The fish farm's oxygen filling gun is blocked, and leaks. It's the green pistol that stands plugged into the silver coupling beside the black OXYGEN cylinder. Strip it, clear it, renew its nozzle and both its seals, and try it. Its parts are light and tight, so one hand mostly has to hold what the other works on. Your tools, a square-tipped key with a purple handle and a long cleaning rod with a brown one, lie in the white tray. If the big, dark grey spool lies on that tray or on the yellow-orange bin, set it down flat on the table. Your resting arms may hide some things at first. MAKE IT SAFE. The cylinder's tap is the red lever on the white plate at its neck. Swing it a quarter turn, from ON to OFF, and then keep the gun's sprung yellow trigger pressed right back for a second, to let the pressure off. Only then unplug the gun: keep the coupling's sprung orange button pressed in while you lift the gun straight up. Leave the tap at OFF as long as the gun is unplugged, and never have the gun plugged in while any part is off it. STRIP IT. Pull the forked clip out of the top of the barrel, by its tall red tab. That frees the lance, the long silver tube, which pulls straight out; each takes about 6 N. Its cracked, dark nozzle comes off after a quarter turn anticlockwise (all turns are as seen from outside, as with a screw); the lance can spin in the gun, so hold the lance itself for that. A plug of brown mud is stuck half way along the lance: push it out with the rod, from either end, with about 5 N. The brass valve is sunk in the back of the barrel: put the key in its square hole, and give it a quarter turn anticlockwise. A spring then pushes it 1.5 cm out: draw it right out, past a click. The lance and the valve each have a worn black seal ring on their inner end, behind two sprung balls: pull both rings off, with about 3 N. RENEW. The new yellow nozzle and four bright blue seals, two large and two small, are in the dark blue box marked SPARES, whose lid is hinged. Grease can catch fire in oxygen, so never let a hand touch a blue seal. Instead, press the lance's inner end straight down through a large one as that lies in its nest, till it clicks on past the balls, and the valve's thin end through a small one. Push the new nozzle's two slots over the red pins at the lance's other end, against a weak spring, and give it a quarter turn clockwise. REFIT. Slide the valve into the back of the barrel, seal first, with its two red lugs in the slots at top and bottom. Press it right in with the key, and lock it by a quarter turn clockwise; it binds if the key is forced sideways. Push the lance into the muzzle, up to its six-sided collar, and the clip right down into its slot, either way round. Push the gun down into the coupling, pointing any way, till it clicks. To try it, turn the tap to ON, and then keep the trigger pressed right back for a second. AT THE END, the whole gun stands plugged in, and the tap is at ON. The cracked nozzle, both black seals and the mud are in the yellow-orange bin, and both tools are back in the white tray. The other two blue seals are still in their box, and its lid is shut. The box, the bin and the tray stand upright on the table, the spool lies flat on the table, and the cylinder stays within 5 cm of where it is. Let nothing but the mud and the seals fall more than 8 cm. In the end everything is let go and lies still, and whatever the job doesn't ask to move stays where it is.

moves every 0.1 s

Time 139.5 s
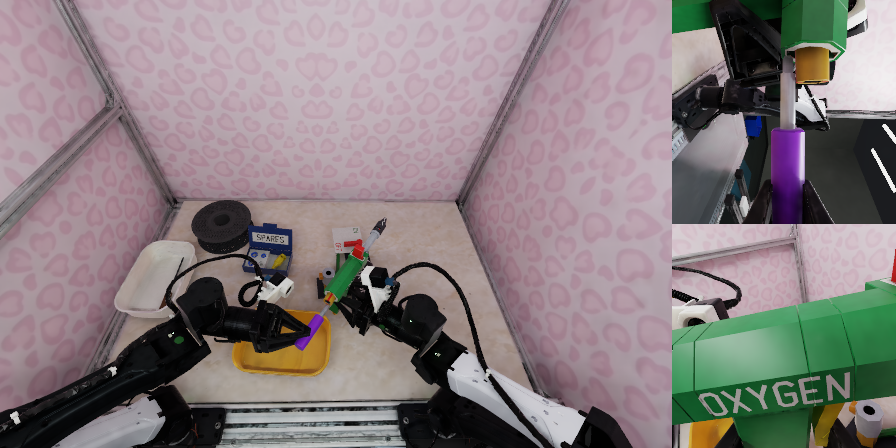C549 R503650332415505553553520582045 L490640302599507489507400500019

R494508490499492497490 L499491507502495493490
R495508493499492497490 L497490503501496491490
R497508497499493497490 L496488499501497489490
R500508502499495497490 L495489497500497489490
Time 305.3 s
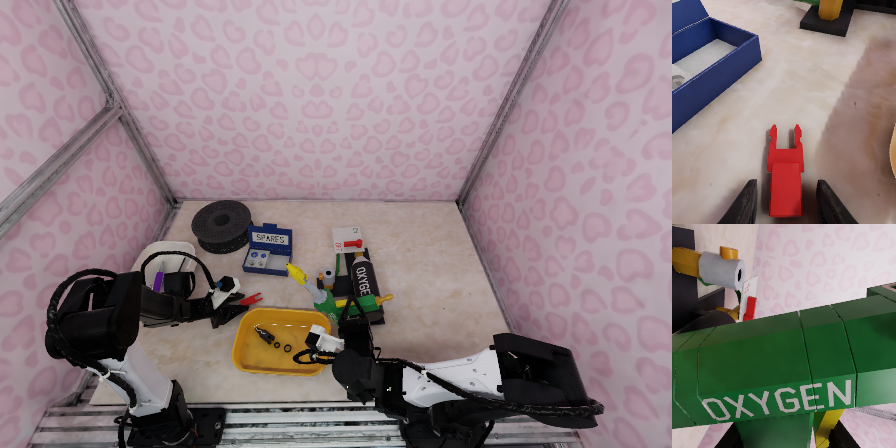C549 R514665332497507600476403507045 L437707352576549542548500412040

L501502501
L501502501
L501501501
L501500502500500501460
L500499502500500501460
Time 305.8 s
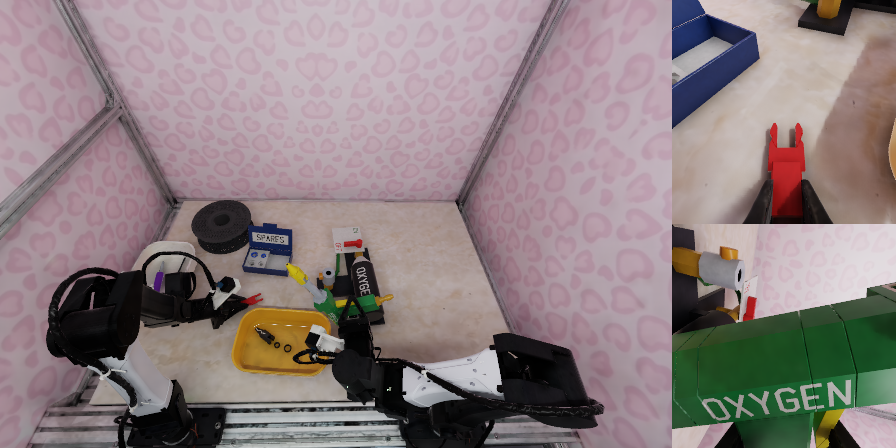C549 R514665332497507600476403507045 L437707351577550541547499412019

L500499502501499501483
L499500503501499501483
L499500502501499501483
L499500502
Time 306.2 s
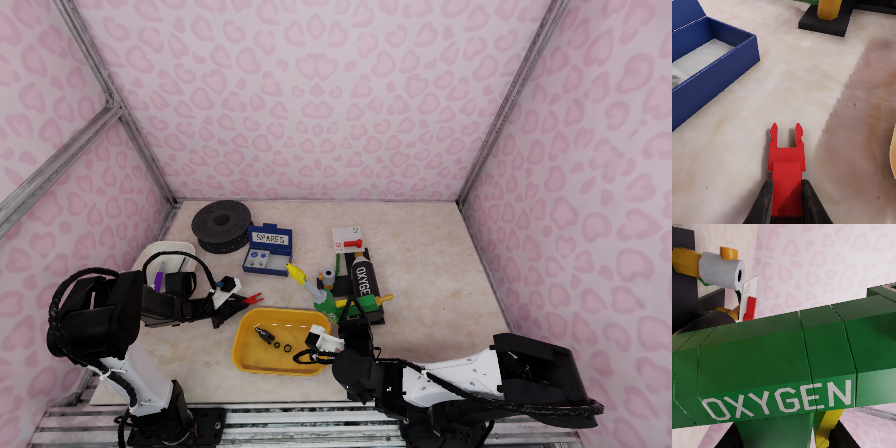C549 R514665332497507600476403507045 L437707352577549541547500412019

hold
hold
hold
hold
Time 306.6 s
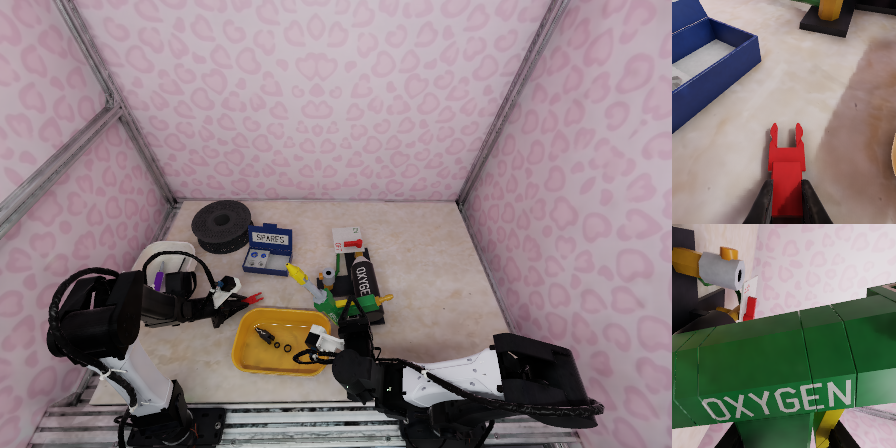C549 R514665332497507600476403507045 L437707352576549541548500412019

hold
hold
hold
hold
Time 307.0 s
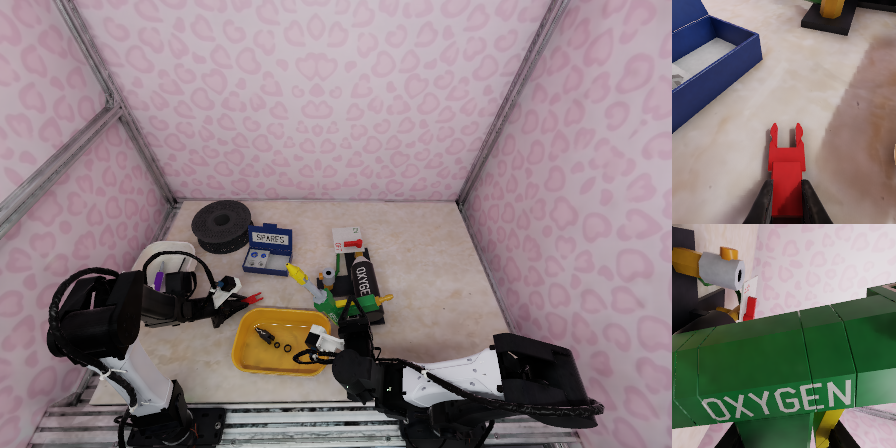C549 R514665332497507600476403507045 L437707352576550542548500412019

hold
R486509503494492493490 L501488493495500498490
R471518505488484485490 L502476486490500496490
R453522510476473480490 L499462478486497492490
R443527513467466477490 L496454474483494488490
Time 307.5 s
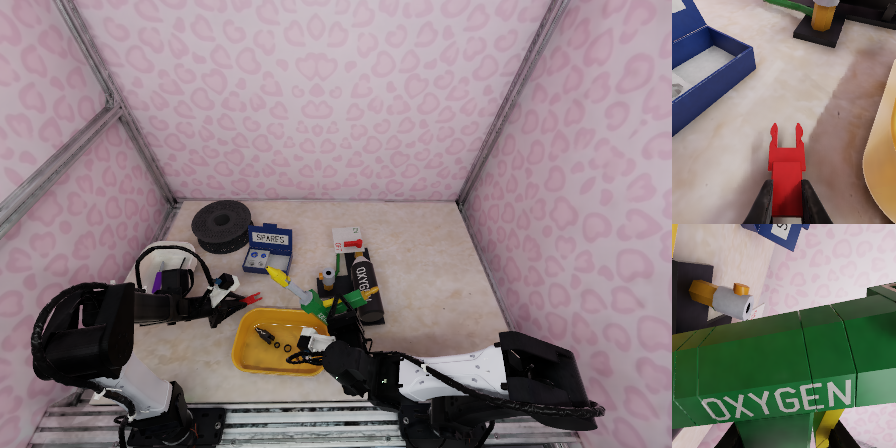C549 R504665335483520597465407513045 L437700349576551540549495413019

R447524509458464479490 L493443464477489482490
R454523500452463481490 L492433456473486476490
R470517486448464486490 L498424452472482473490
R483511476446467490490 L504421451471481472490
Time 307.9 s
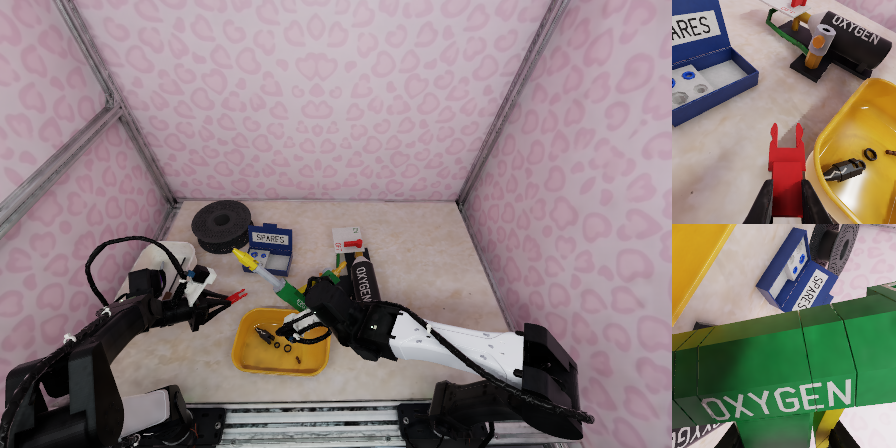C549 R490661341461557572450421535045 L433680339575547546562474426019

R496499471451473496490 L513429452473480475490
R501489470457478500490 L517436457475478478490
R502490477471484502490 L525439464480475478490
R500492485482490502490 L528438472483471478490
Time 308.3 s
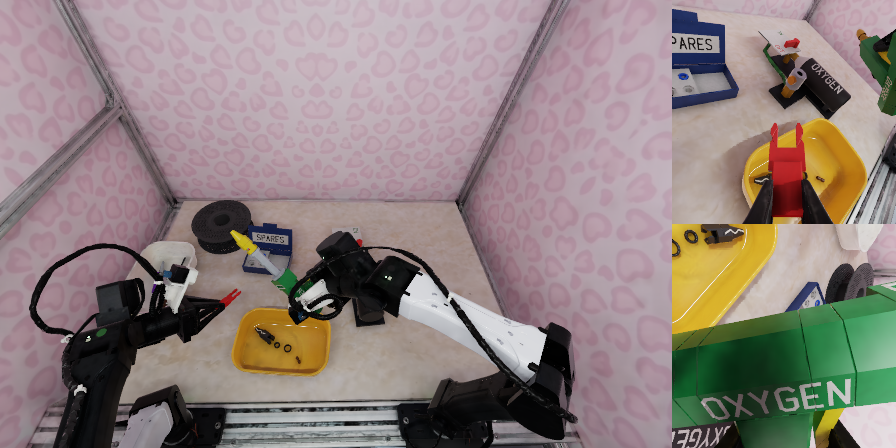C549 R491652339449574544447433552045 L439659325572541556569455443019

R499502491491493500490 L528448480484471477490
R497506497496496499490 L521457490484469476490
R496506500498497499490 L513465500485470477490
R495505500499497499490 L507468506488470479490
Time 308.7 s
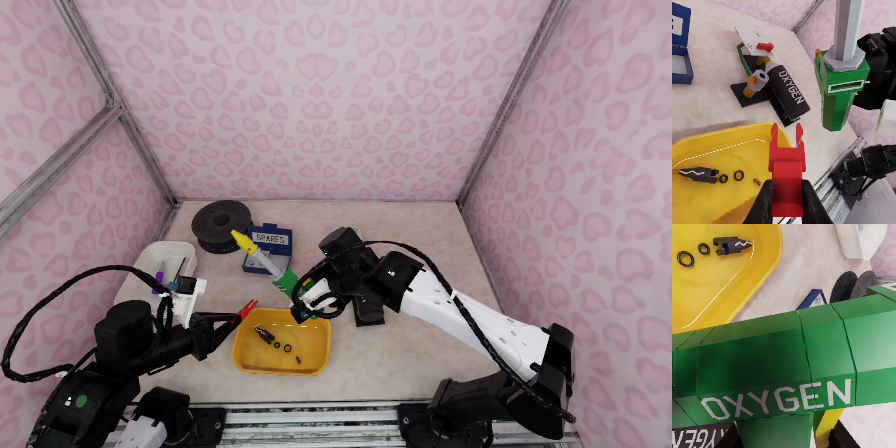C549 R491652337449576540446435553045 L453650314572538558566437459019

R496505501499497500490 L505468511492471482490
R496504501499497500490 L507465509496475483490
R496504501 L514462504500482484490
R496504500499497500490 L520463502500487485490
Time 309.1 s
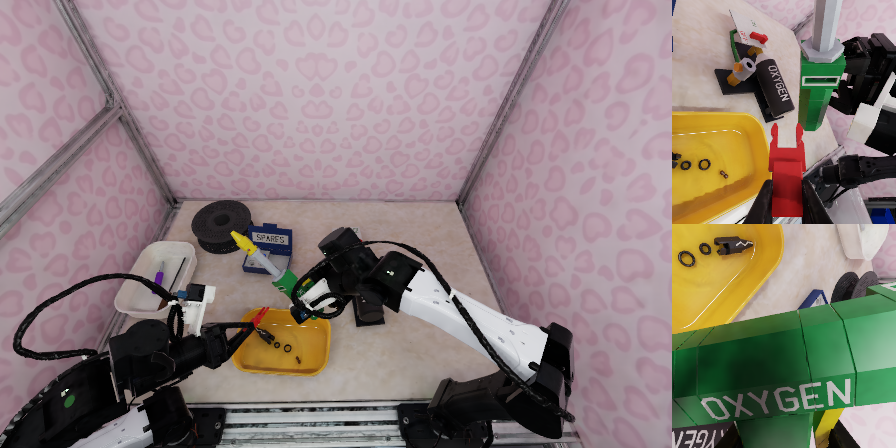C549 R491652337449576540445435553045 L461647309572538558562427470019

R496503500 L521469509501492489490
R497501500 L520473515502496492490
R498499500 L507477522503493494490
R498499501 L502479518504495495490
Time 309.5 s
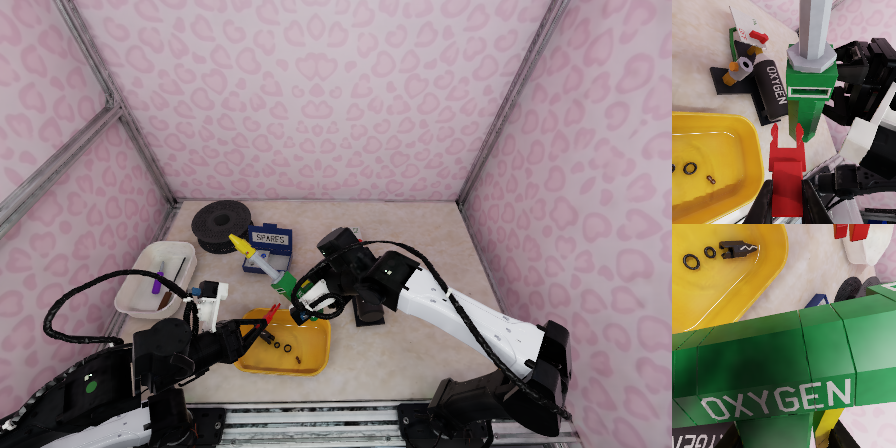C549 R490653337448577538444436553045 L466648312570540560563427475019

R499499501 L501477510505497494490
R499499501 L502477507505499494490
R499499501 L503477504505500494490
L503478504505500495490
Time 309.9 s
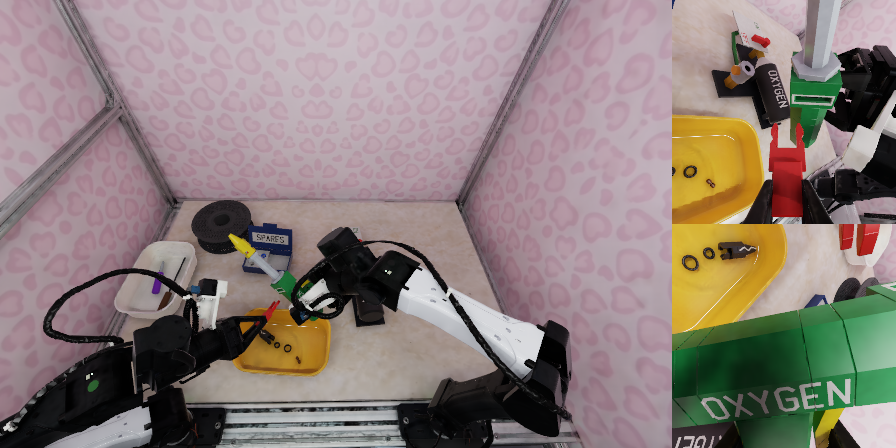C549 R490653337448577538444436552045 L466647313569539561563426476019

L503478504505500495490
L502478504505499495490
L502481504505499496490
L501487503504499497490
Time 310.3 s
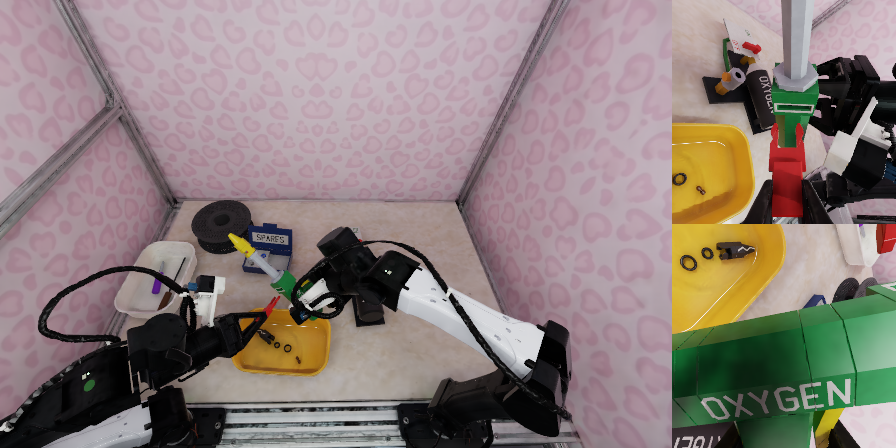C549 R490653337447576538444436552045 L466643313571534562560424474019

L501494502
L500499502
hold
L499501501
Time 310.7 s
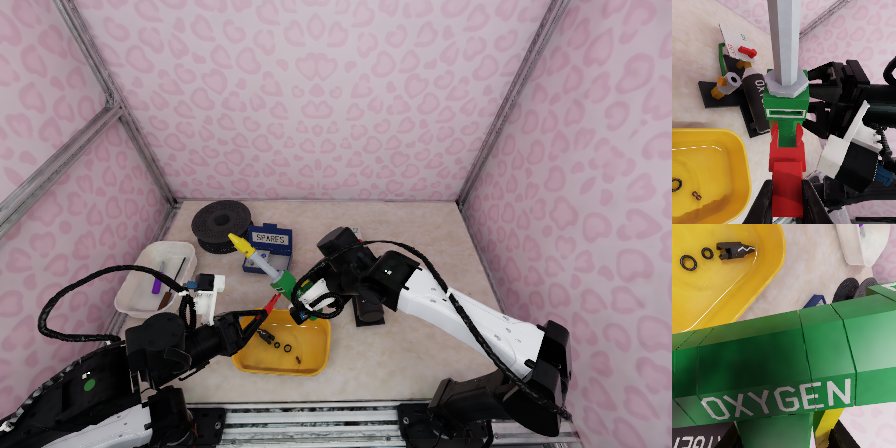C549 R490653337447576538444436552045 L467642314571533562559424473019

hold
hold
hold
hold
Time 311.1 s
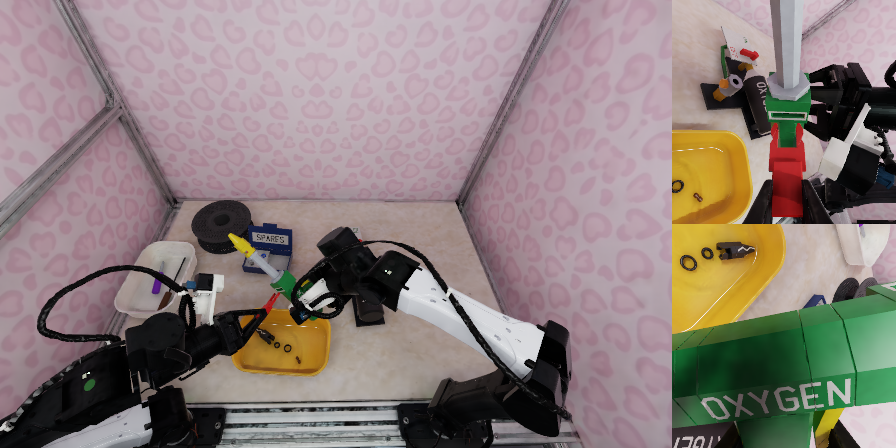C549 R490653337447576538444436552045 L466642314570533563560424473019

hold
R499500498
R498500496500499500490
R496500494500498500490
R493500491500497500490
R491500488500496500490
R491500487500496500490
R493500490500497500490 L500500500
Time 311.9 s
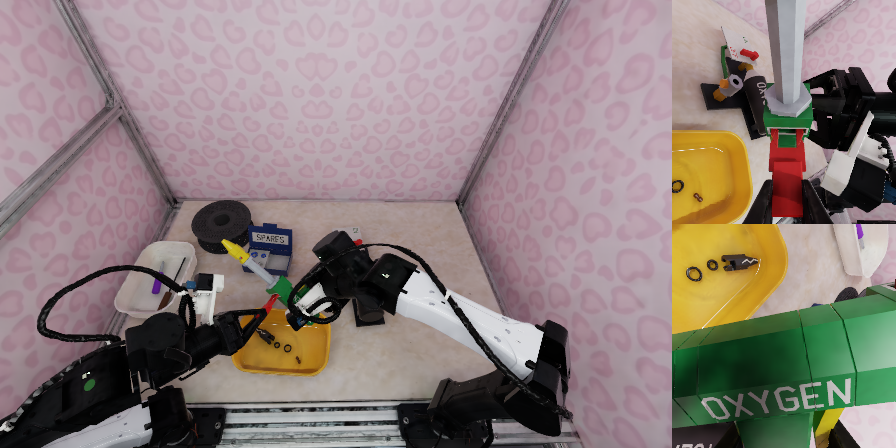C549 R487653334446576536442436550045 L466642314570533563560424473019

R495500492 L501500500499501500490
R496500494500498500490 L502498502500501499490
R497500494 L503496503
R496501491499497500490 L503495505501500498490
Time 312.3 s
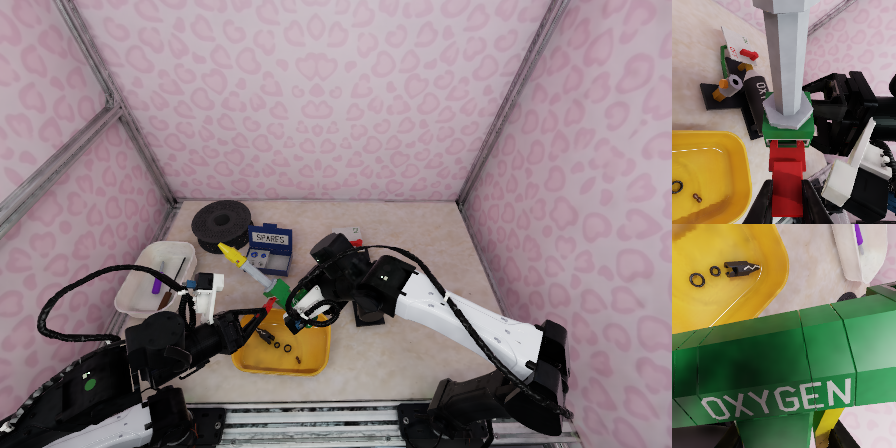C549 R486653333445576535442436549045 L466642314570533563559424473019

R494501488498495501490 L504495506
R494501486497493501490 L503494507502499498490
R493501484496492501490 L503494509503499498490
R491501481496491501490 L503493511503498498490
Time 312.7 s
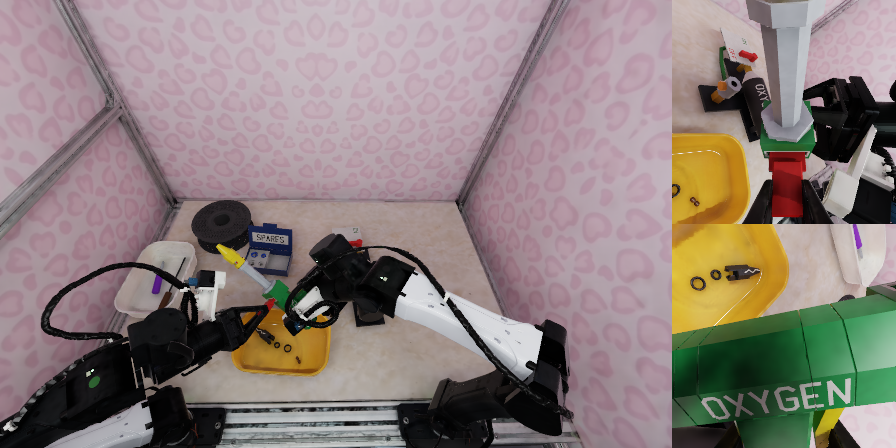C549 R486653332444576534442435549045 L467641316570532563559424473019

R491501479496490501490 L502492512503497498490
R493502481497491500490 L502495509502498499490
R493502482497491500490 L502496508
R496502488498494500490 L503498506501500500490
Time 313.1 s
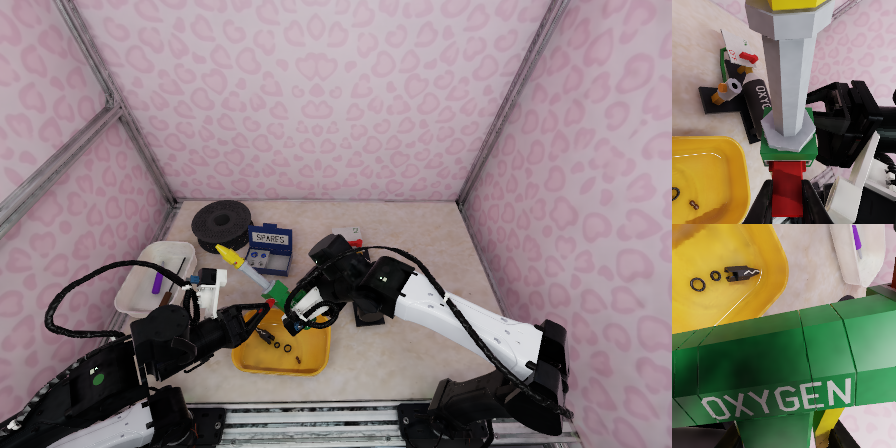C549 R486653332445576534442435549045 L467641317570532564559424474019

R499501494499498499490 L503500503500501501490
R501501498500500499490 L504501501500502501490
R503501502501502499490 L504502499500503501490
R502501501 L503501500
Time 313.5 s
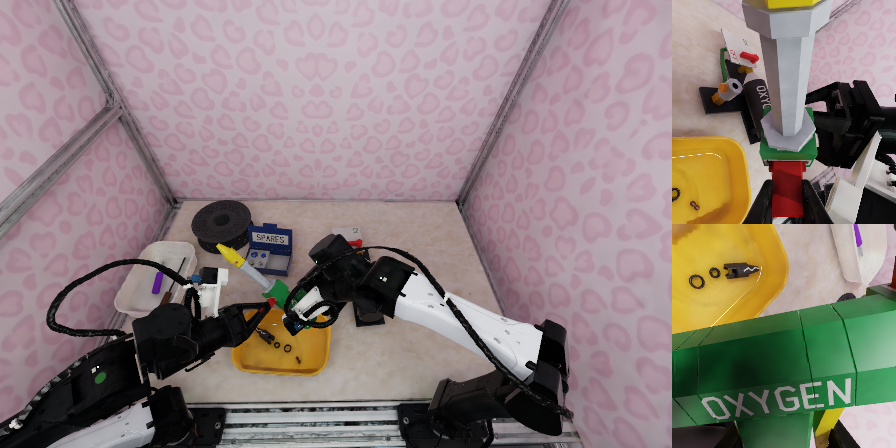C549 R486653332445576535442435549045 L468642317570533563559424474019

R502501501500501499490 L502501501500501501490
L502501501
hold
L502501500
L502501500
L502501500
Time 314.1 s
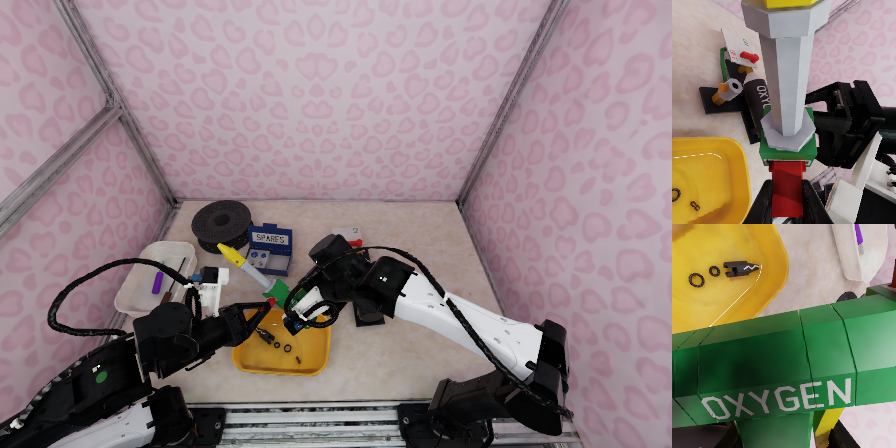C549 R486653333446576536442436549045 L468642318570533563560424474019

hold
hold
hold
hold
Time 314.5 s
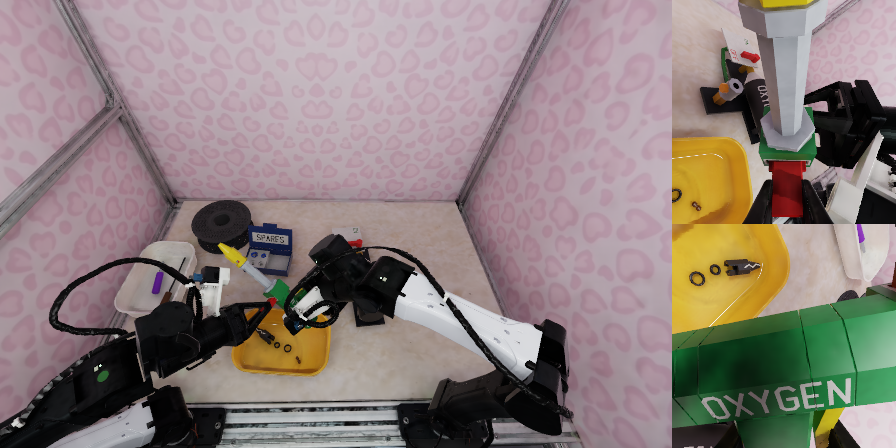C549 R486653333446576536442436550045 L468642318570534563560425474019

hold
L499502498499501500522
L498504498499500501522
L493505493498501503519
L489506488497501504500
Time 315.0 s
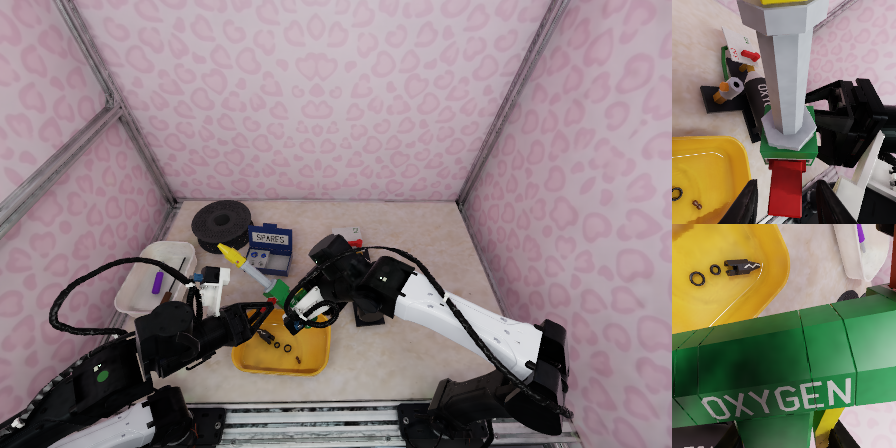C549 R486653333446576536442436550045 L467643317570535563561425474040

R499498500500499501490 L483500476499506504500
R497497501500500502490 L479493468501511503500
R494493503499502507490 L484490475506517502500
R490488504499503512490 L493493486511521502500
